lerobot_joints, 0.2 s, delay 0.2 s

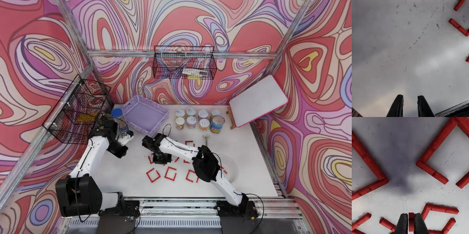R joints 59 138 121 -77 0 62, 233 83 43, -2 -7 -100, -5 -100 7, 6. L joints 5 79 63 -67 5 37, 252 312 132, 13 -7 -99, -52 -85 0, 19. Camera -101 17 896, 63 0 -78, 0 -100 1
{"right_j1.pos": 59.5, "right_j2.pos": 138.2, "right_j3.pos": 121.2, "right_j4.pos": -77.1, "right_j5.pos": 0.4, "right_j6.pos": 62.0, "right_grip.pos": 7, "left_j1.pos": 5.0, "left_j2.pos": 79.1, "left_j3.pos": 62.8, "left_j4.pos": -67.0, "left_j5.pos": 4.9, "left_j6.pos": 36.6, "left_grip.pos": 20}

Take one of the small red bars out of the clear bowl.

{"right_j1.pos": 59.8, "right_j2.pos": 139.4, "right_j3.pos": 119.2, "right_j4.pos": -73.4, "right_j5.pos": 0.2, "right_j6.pos": 60.2, "right_grip.pos": 0, "left_j1.pos": 5.0, "left_j2.pos": 79.1, "left_j3.pos": 62.8, "left_j4.pos": -67.0, "left_j5.pos": 4.9, "left_j6.pos": 36.6, "left_grip.pos": 20}
